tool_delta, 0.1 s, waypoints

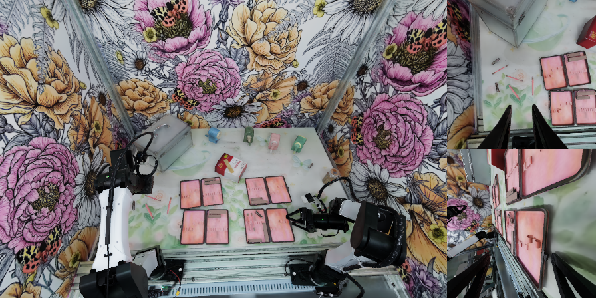R 310 836 313, -84 51 21, 52 85 2, 92. L -284 680 388, 1 88 47, 100 1 -3, 31. Camera 885, 2 76 64, 100 -2 0

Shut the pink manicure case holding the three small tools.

R497496515497498500501 L499500500500500500499
